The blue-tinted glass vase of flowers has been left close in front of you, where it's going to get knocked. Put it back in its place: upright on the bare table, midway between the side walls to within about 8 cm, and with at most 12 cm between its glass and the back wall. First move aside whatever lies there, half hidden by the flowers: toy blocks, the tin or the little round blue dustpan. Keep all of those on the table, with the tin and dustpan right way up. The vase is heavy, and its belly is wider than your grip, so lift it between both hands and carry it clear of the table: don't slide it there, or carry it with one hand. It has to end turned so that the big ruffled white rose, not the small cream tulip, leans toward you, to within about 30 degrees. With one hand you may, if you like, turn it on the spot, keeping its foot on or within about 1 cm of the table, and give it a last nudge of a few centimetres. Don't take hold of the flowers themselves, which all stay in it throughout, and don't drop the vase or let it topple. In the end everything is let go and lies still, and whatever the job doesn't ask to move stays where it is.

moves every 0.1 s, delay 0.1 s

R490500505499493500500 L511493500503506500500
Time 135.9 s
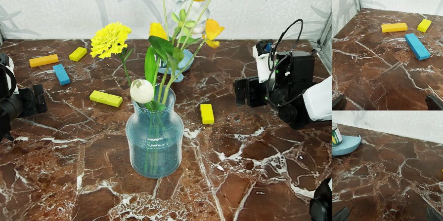C545 R561618396485543589597492521097 L412623386479546586597500523097

R480501509497486501500 L523486499506511501500
R461502523496474502500 L546480490508522501500
R447501535496465503500 L564474482511532501500
R438502543496457504500 L575470473512539500500
R436504542495452504500 L580470467512542499500
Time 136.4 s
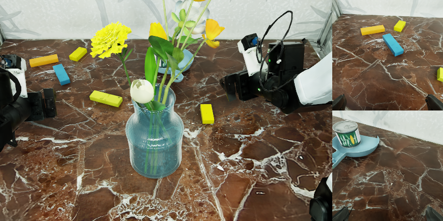C545 R548620407460547579588496547097 L428618381502540592600499498097

R440504538494450505500 L581469461512543498500
R445503533493449505500 L580471456511543497500
R453502528492453505500 L576472452511542496500
R459502525492456504500 L573472450510542495500
R464503526495466503500 L570470448510540493500
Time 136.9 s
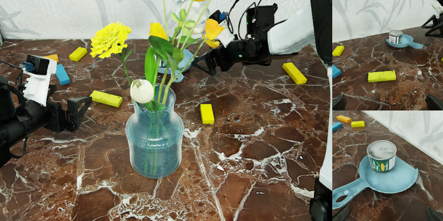C545 R528617430423546545550500587097 L459603366552521583585499447097

R466504529498474502500 L568467446511539491500
R470511514497483501500 L561469446510535489500
R472515503496489501500 L553469449509531488500
R478515490494492501500 L538476459507523490500
R485510491496494501500 L526482469505516492500
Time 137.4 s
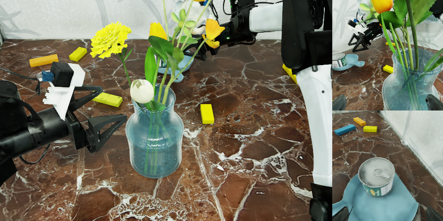C545 R519619440416545530533499595097 L483593347585505553553500415097

R493505495498496501500 L513492483502509495500
R496502497499497502500 L505499492500504498500
R497501497499497502500 L502500497
R497501498499497502500 L501499497
R498502498499498501500 L501499497
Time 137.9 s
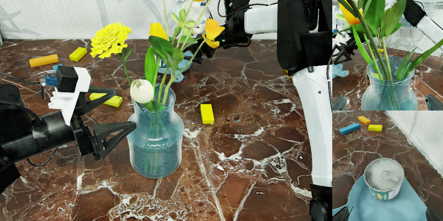C545 R517620439415545527530500595097 L486592343588502547547500412097

R498503498 L501499497
R499503498 L500499498
R500502499 L500499498
L500499498
L500498498
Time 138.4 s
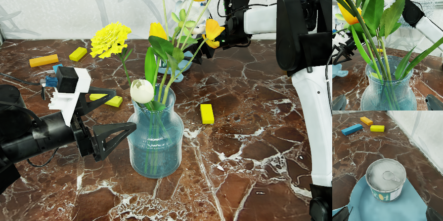C545 R517620439414545526529501596097 L486592343588502547547500412097

L500498499
hold
hold
hold
hold
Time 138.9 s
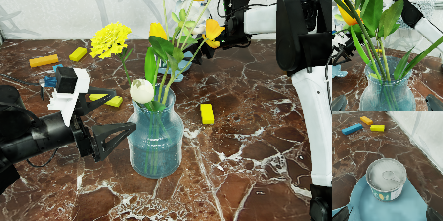C545 R517620439414545526529501596097 L486592342589502546546500411097

R494502502 L500498505501494499500
R487504504499501500500 L499498510502488498500
R476509509 L502498512502483497500
R466513512500502500500 L502499516502479496500
R464516513 L508502516502478496500
R467516512 L511504518501478496500
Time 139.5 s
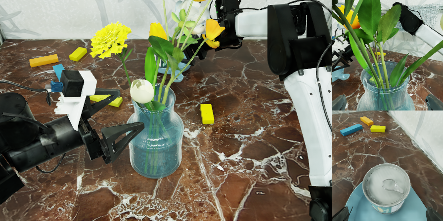C545 R508624440414545524527502596097 L490591342584498555555500416097

R476512511500503500500 L516507519501482498500
R483507510501503500500 L519504522501486498500
R492502508 L518493523504490497500
R496499507501503500500 L516490520504494497500
R498498506 L509490513503496498500
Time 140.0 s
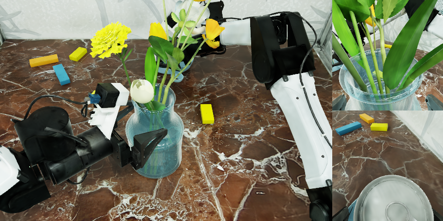C545 R501629441414545523527502596097 L499600347577504564564499423097

R499498506 L505493508502497499500
R499499505 L502495506502497499500
R499500505 L502496505
R499500504 L502496506
R499500502 L502497505
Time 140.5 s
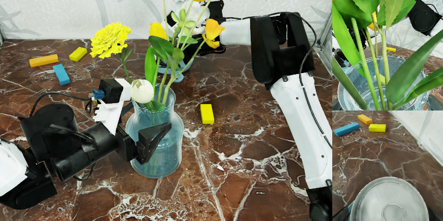C545 R501628443414545525529502596097 L499599348576503565565499424097

L502497504
L501498503
hold
hold
hold
